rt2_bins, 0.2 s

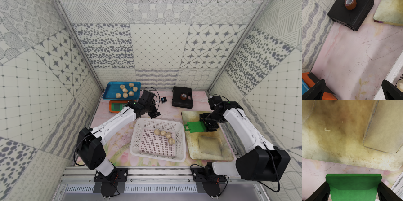R 256 -298 159, 6 7 -100, -99 -11 -7, 73. L 377 25 212, 55 -44 -71, -83 -40 -40, 92. Camera -46 60 799, 63 0 -77, 0 -100 0

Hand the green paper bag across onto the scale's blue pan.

0 158 161 128 135 116 145 70 128 128 128 128 128 128 1
